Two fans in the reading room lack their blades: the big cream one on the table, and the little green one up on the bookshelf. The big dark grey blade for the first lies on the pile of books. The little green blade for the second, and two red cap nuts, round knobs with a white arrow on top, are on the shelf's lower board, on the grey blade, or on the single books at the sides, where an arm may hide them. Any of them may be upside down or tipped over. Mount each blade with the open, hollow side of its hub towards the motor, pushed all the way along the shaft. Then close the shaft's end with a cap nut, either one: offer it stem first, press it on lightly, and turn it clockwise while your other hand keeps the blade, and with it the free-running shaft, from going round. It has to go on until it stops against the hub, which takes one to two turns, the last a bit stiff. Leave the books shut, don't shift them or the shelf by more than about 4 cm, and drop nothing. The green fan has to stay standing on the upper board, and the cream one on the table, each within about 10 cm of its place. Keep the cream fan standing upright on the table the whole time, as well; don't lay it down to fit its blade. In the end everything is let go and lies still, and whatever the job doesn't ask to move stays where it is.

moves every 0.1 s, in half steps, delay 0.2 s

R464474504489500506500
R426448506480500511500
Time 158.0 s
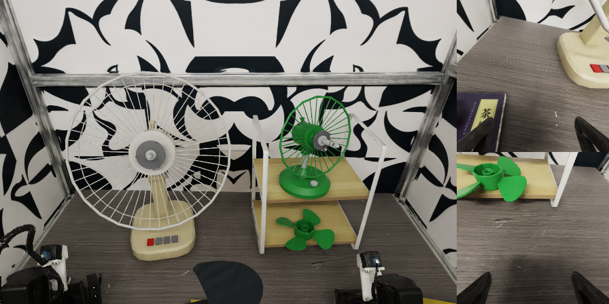C532 R576657357505554584600492500091 L416653360494548587598489513091

R395422505472500517500
R388414494466504518500
R412454468453510512500
R433486450446512507500
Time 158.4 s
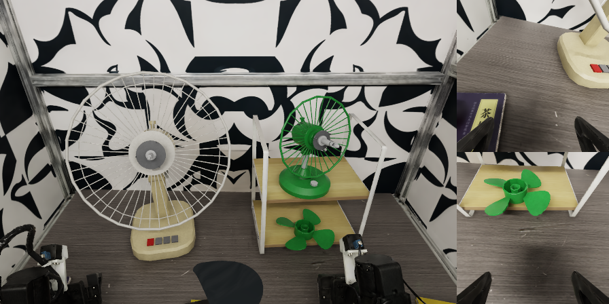C532 R560644362495559581600500506091 L416653360494548587598489513091

R446496444448512503500
R472504454463512498500
R467500459465510498500
R459498458465508496500
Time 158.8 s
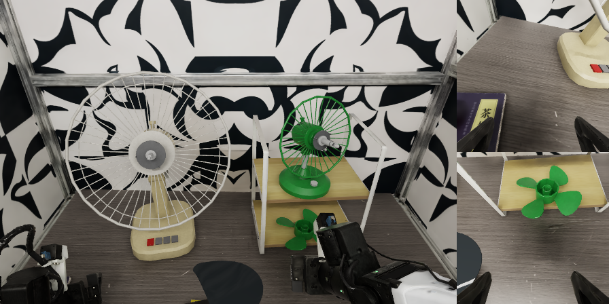C532 R546639356492575566600506505091 L416653360494548587598489513091

R439484461463506498500
R455482471475506498500
R460488466473508496500
R456496457466508493500
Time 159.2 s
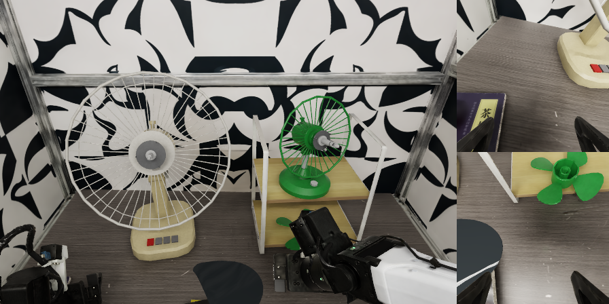C532 R536636353492583555600508504091 L416653360494548587598489513091

R436488456463506494500
R454488465473504496500
R459492458471506495500
R457498450466506493500
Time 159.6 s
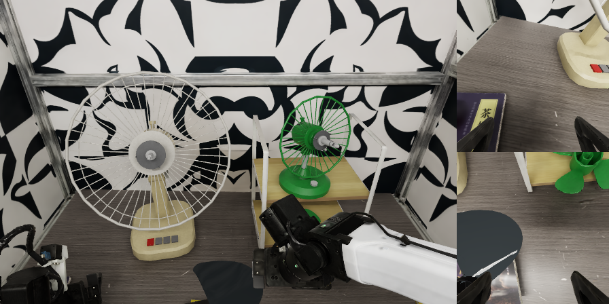C532 R526634350492589546600508503091 L416653360494548587598489513091

R435494450464504494500
R452496455471502495500
R457498448471504495500
R458498444466506493500
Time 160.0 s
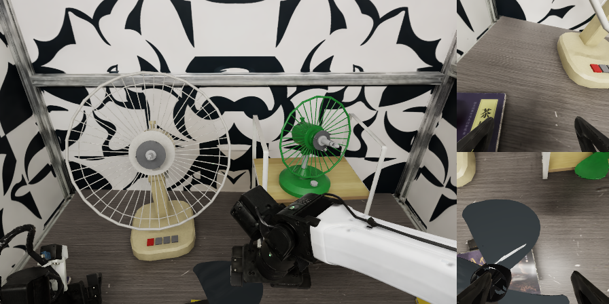C532 R515632346492593535600507502091 L416653360494548587598489513091

R440496443464506492500
R455500449470502493500
R462502441468504493500
R470500440468504491500
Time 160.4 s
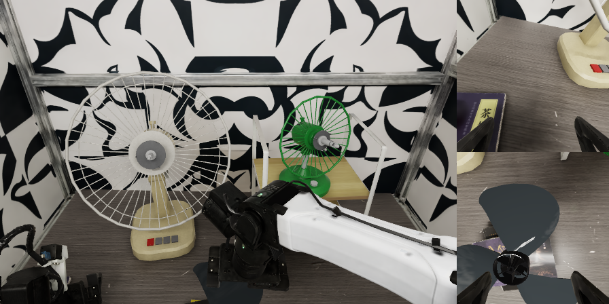C532 R505631342492597524600508500091 L416653360494548587598489513091

R461494446468504493500
R463496445471502495500
R484502450474502492500
R499514460478504489500
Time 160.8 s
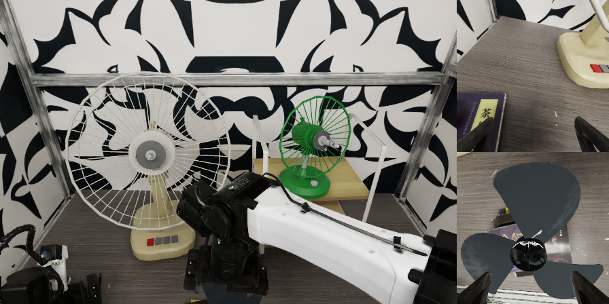C532 R497630337492599513600508499091 L416653360494548587598489513091

R507524468482502487500
R506528473484502487500
R504528475486500486500
R502522477486500488500
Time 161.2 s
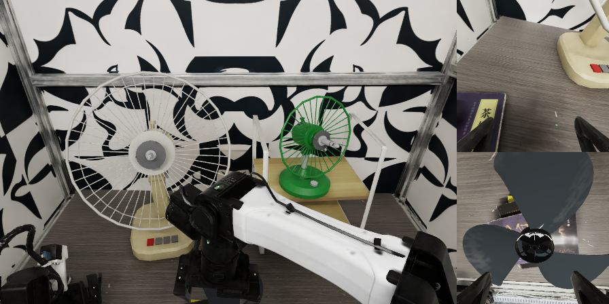C532 R496632334495600506600505497091 L416653360494548587598489513091

R505518479488500490500
R505518481488500490500
R507518481488500490500
R507514481490500489500
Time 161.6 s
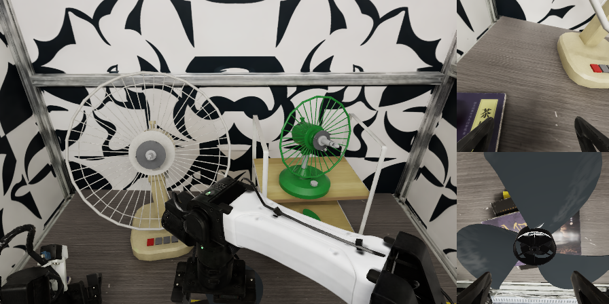C532 R495635333497600503600503496091 L416653360494548587598489513091

R507508481490500491500
R507502483493500493500
R507500483493500493500
R507502483493500493500
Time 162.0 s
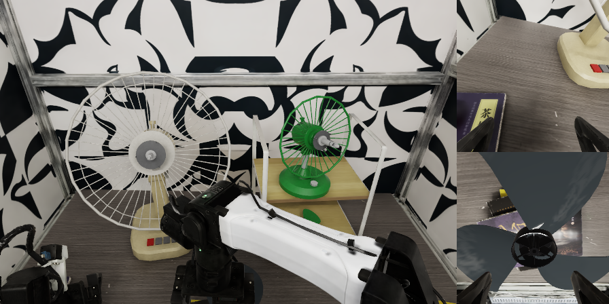C532 R495636333498600502600502496091 L416653360494548587598489513091

R507502483493498493500
R508504485495498493500
R506504489495500495500
R505502495
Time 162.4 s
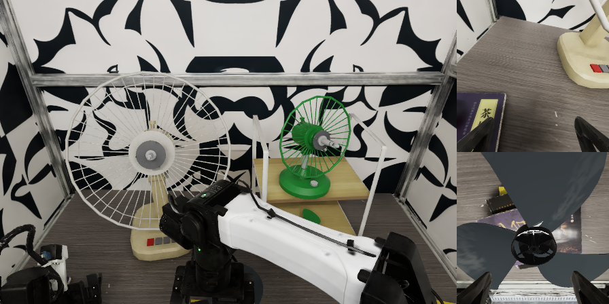C532 R495636331500600500600500496091 L416653360494548587598489513091

hold
hold
hold
R500522500506500501500
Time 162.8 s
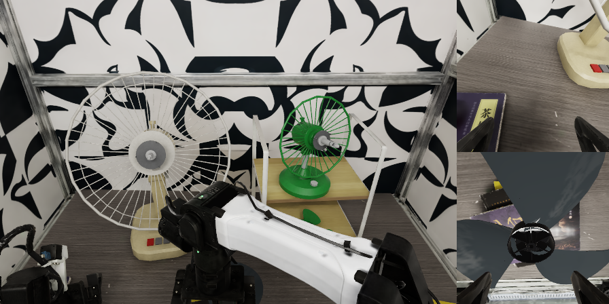C532 R496637331501600498600499496091 L416653360494548587598489513091

R500542498511500502500
R502552498512500502500
R497532505515498508500
R487504516520498513500
R487492520521500515500
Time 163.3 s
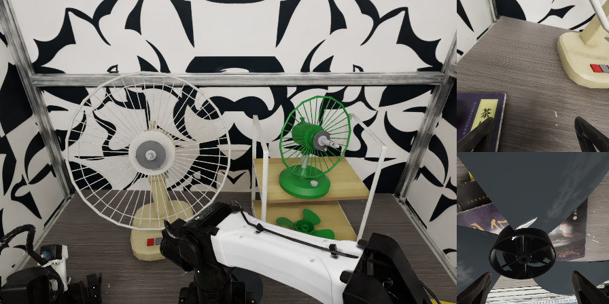C532 R497648328506600496600494497091 L416653360494548587598489513091

R492494515516500510500
R496494511513500508500
R498492511511500506500
R498496511511500506500
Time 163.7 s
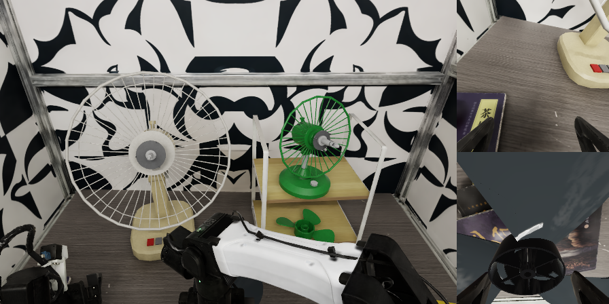C532 R496651329502600500600498496091 L416653360494548587598489513091

R498500511511500504500
R498502511511500504500
R498502511509498505500
R498500511509498505500
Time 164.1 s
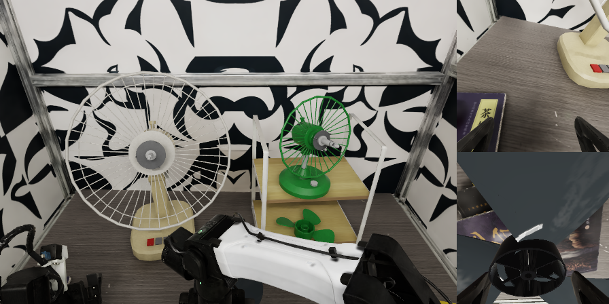C532 R496651329502600501600498496091 L416653360494548587598489513091

R498500511509498505500
R498500511509498505500
R498500511509500505500
R498500511507500503500
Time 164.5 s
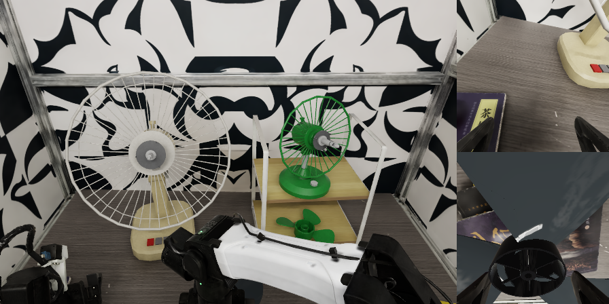C532 R496651329501600501600499496091 L416653360494548587598489513091

R498502511507500503500
R497502509507498503500
R497502509507498503500
R497502509506500501500
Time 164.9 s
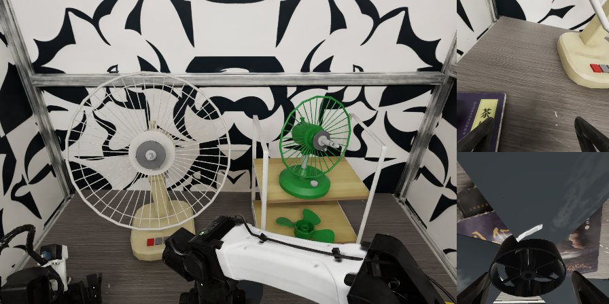C532 R496651329501600502600500496091 L416653360494548587598489513091

R497502509
R497502509
R497502509
R497502509
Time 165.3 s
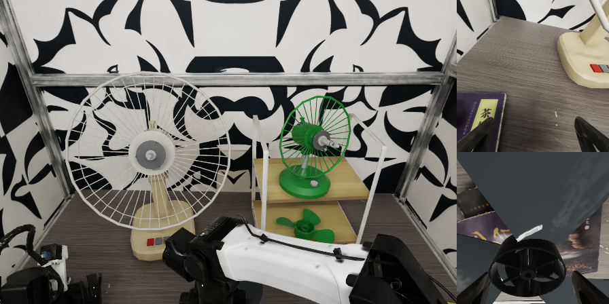C532 R496651329501600503600499496091 L416653360494548587598489513091

R497502509
R497502509
R496504513
R493504517
R492504515
R492504515
R492504513
R492504513
R492504513
R492504513
R492504513
R492504513
R495494509502496502500
R498484502500494500500
R497484505500488500500
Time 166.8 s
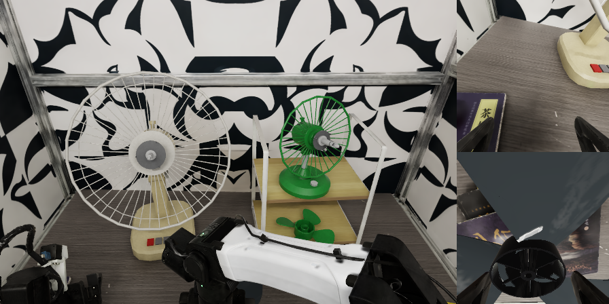C532 R496651329501600504600499496091 L416653360494548587598489513091

R495484507500484498500
R499494504498488498500
R504504499497492496500
R510514496495496495500
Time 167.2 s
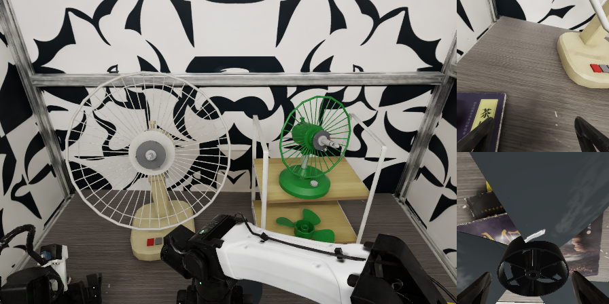C532 R494649331498600506600502501091 L416653360494548587598489513091

R511518494495496495500
R513518492493498493500
R513514492493498493500
R513510492493498493500
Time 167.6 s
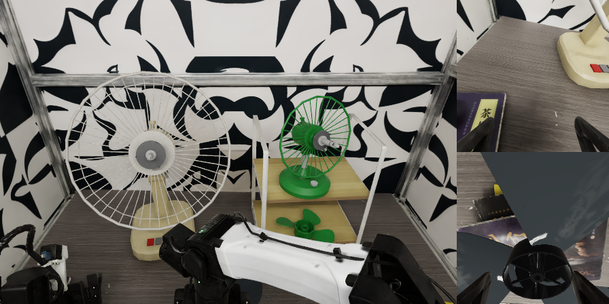C532 R494650332498600506600502503091 L416653360494548587598489513091

R513506492493498493500
R513504492495500495500
R513504492495500495500
R513504492495500495500
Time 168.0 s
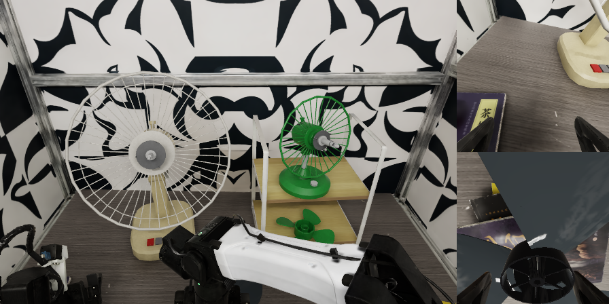C532 R494651331498600506600501503091 L416653360494548587598489513091

R513502492495500495500
R511502494495500495500
R505502495
hold
R496496501
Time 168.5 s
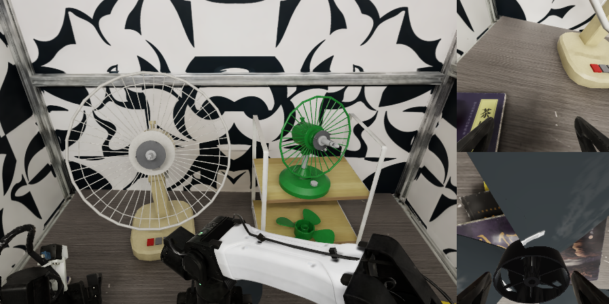C532 R496652331501600504600498503091 L416653360494548587598489513091

R494494503
R494494503
R494496503
R496496501
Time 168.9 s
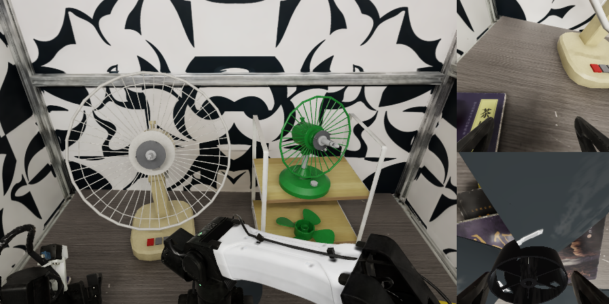C532 R496652331502600503600498503091 L416653360494548587598489513091

hold
hold
hold
R498500500500500502475
R498500500500500502475
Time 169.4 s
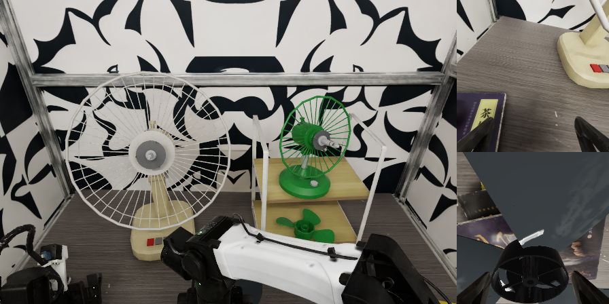C532 R496651331502600504600498503091 L416653360494548587598489513091

R498500500500500502486
R500500498500500502490
R500500498500500502490
R500500500500500502490
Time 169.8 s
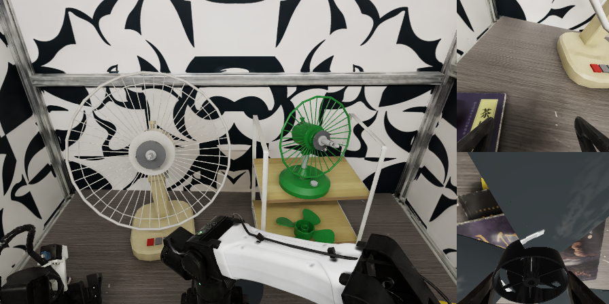C532 R496652331501600504600499504077 L416653360494548587598489513091

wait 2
R500474500 L524476488511512502500
R500450500 L546452474521526505500
R513422496499500508490 L567428465532536507500
R525398494498498514490 L581404472542544507500
R544386487498496523490 L586398478546546509500
R560376480499494531490 L587402475544548509500
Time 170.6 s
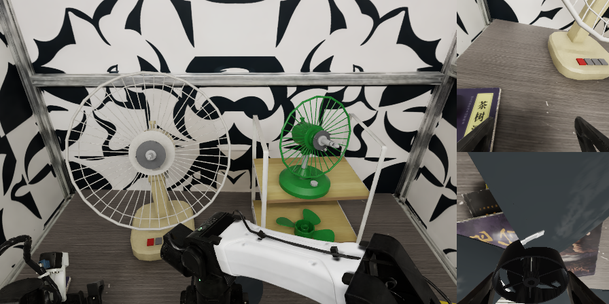C532 R496648330499600502600501503077 L422647353503541591599489501091

R564382469498492535490 L586406470544548509500
R561390464496492537490 L588404467544548509500
R548402460496490539490 L587406463544548509500
R540408457496488539490 L589408461544548509500
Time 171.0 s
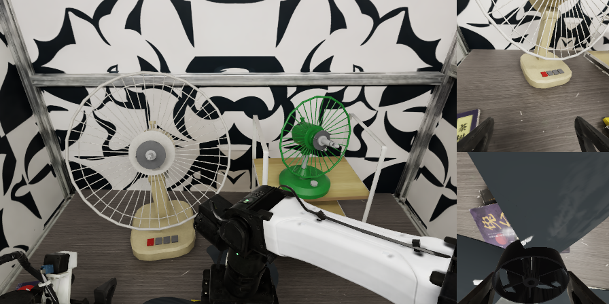C532 R507631329484599502599516503077 L434635349522524595598494479091

R531410456497488541490 L588412455544546509500
R525410457499488543490 L587414451544546509500
R519412456499488545490 L585414447544546511500
R515414455499488545490 L580414446544546511500
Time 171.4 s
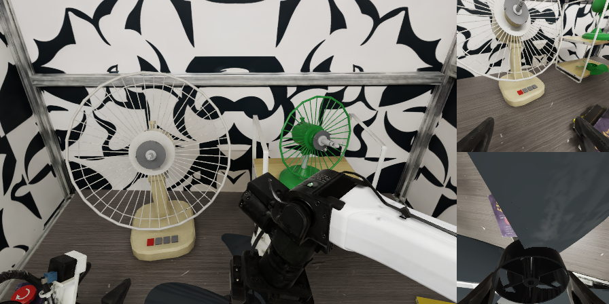C532 R515618323464593500593536505077 L448622343544505589589505455091

R505414457499488545490 L580418442544546511500
R501414457500488547490 L579420438542546509500
R493416461500488547490 L578420434544546509500
R491416461502488548490 L576416433544544509500
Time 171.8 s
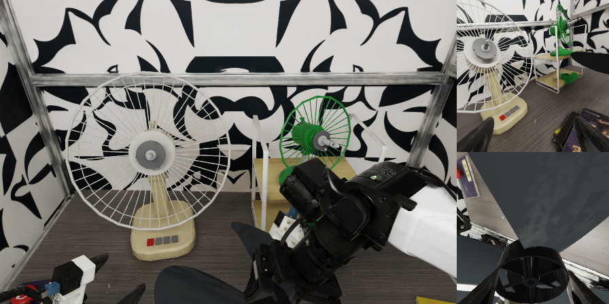C532 R518607319447585499585553506077 L460612335563492577577518439091

R486414464502488548490 L572412433546544509500
R482412466502488550490 L570406434548544508500
R475408472505488552490 L566400432548542506500
R472408476505486552490 L565402428548542506500
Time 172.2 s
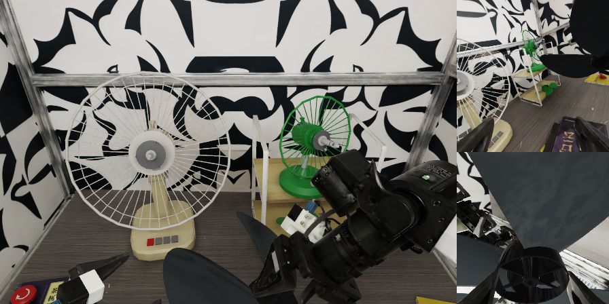C532 R519598314433574498574567507077 L471603326579482559561532428091

R468406479505486554490 L563404425547542504500
R468404481503486554490 L561410427547542504500
R467402483503484554490 L559416429545542505500
R467398483501484555490 L559416427545542505500
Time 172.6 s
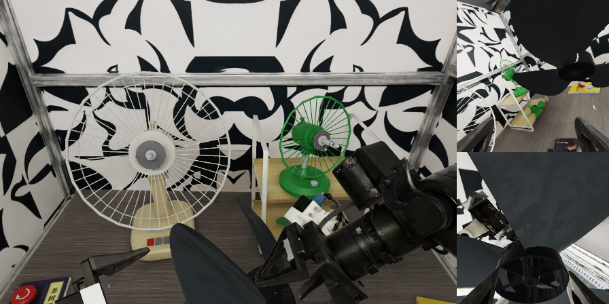C532 R516590312420560495560580508077 L481591315590475535543549424091

R469410485502484548490 L550432447535530502500
R475420486503486542490 L541450469525518502500
R481432485506486534490 L531470489512508502500
R486440486505488530490 L526480498506502501500
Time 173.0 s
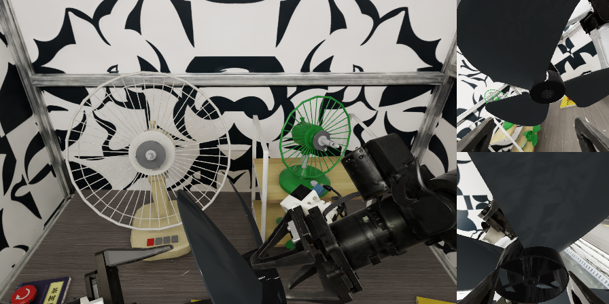C532 R513583312413548492547588508077 L488583308594472517531561427091

R488444488506488525490 L521482503
R490448487506490523490 L519482507
R490450487506490523490 L518480511502498500500
R490450489506490523490 L518480511
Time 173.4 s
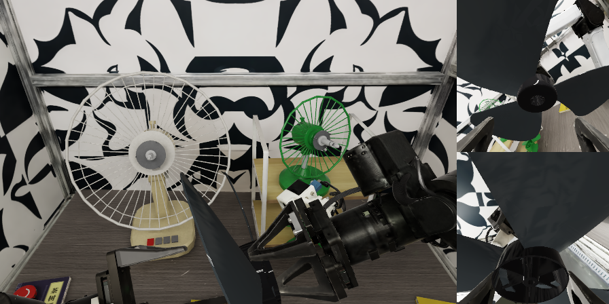C532 R512580311410542489541591508077 L492582306595472513528564428091

R492452489508490521490 L516480510
R494456489507492519490 L509482507
R496460488507492517490 L505482507
R496462488509492517490 L504484510
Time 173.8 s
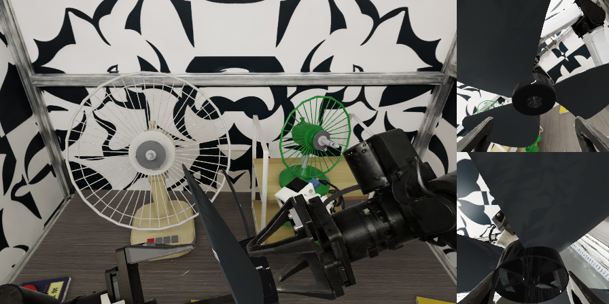C532 R511579311409539488538592507077 L494581306595472512527564428091

R496462488509492515490 L503484508
R496462488509492515490 L503484508
R498466490508494513490 L501484506
R499472492506496511490 L501486506
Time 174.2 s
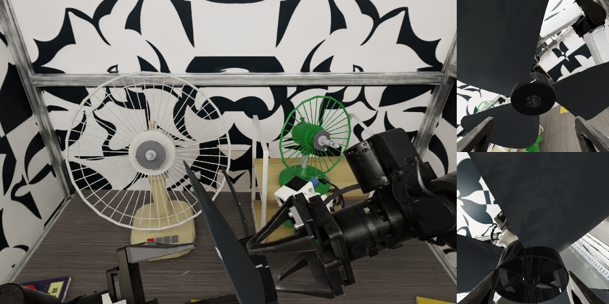C532 R511577311408537487536593508077 L494581307595472512528564429091

R499480496505498507490 L501494504
R498490500
hold
R499502504
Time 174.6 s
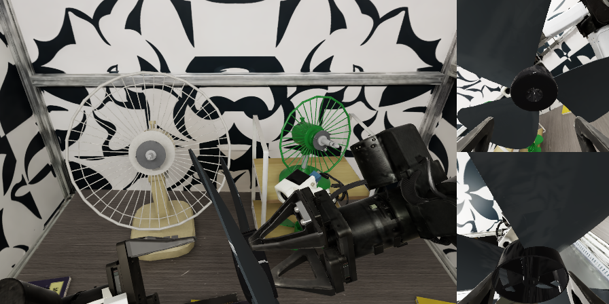C532 R511574310406532486530594512077 L494579308595472514529564429091

R499502504
R499502504
R499502504
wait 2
R500504502
R500504502
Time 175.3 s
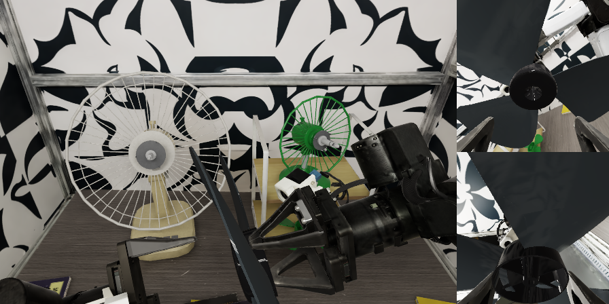C532 R511573310406532486530595512077 L494579308595472514529564429091

R500504502
R500506502
R500504502
R500504502
R500504502
hold
L521490503
L537484504500502498500
L544480509
L537486514
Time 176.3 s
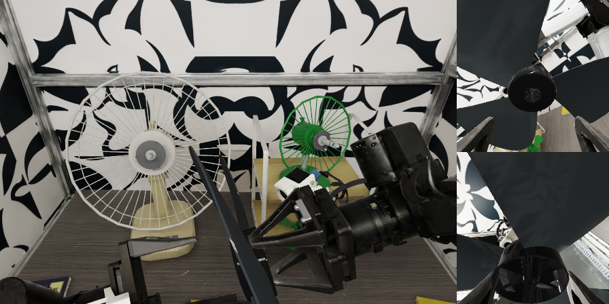C532 R511573310406532486530594512077 L497578307595471511528564428091

L529490515500494498500
L524494512500494498500
L518498511
L514496510
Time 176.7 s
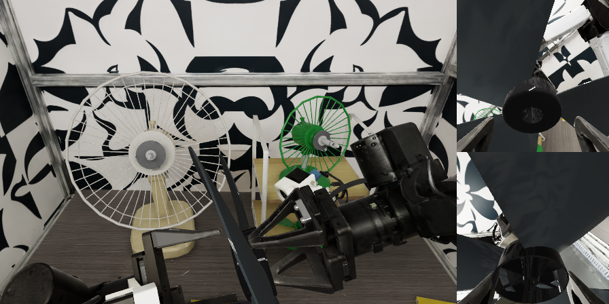C532 R511574310406532487531594512077 L504576308595471511528563428091

L511492508
L515492508
L517494507
L513496508
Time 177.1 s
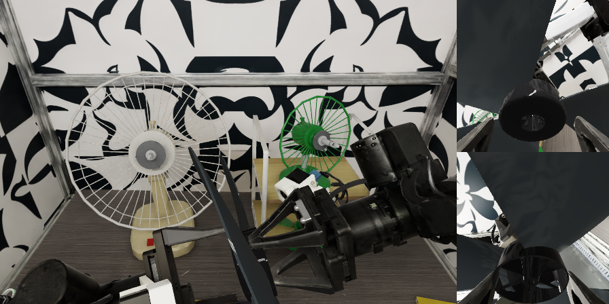C532 R511574310406532487531594512077 L506574308595470511529564428091

L508500509
L503502508
L501502506
L501502506
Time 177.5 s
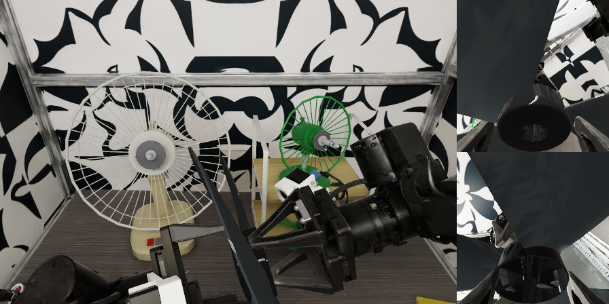C532 R511574310406532487531594512077 L507574309595470512529564429091

L501502504
L501502504
hold
hold
hold
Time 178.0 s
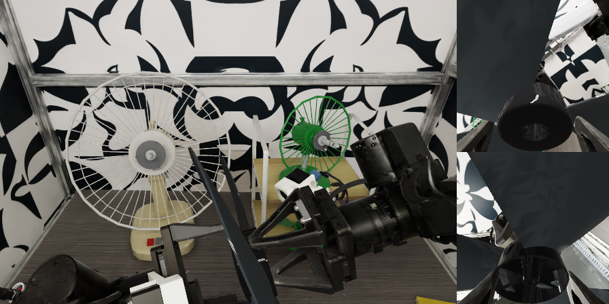C532 R511574310406532487531594512077 L507574309595470513529564429091

hold
hold
L500500500500500500475
L500500500500500500475
L500500500500500500486
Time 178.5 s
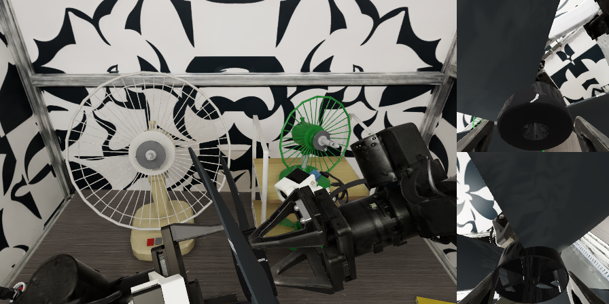C532 R511574310406532487531594512077 L508574309595471513529564429080

L498498500500500500488
L498498500500500500488
L498498500500500500488
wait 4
R500500500500500498515
R500500500498500498515
